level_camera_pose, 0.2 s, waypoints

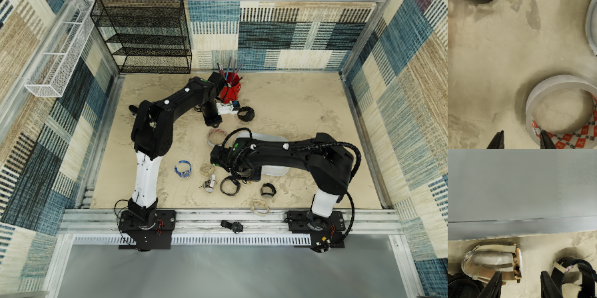R 97 836 339, 25 95 19, 96 -22 -19, 34. L -41 829 573, 14 98 10, 26 6 -96, 30. Camera 892, 0 88 47, 100 0 0
R524709335525595519596478481034 L490707393514598510526506404030

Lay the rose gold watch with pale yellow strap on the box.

R524709335524595519596479481034 L489708392512599508526504403030
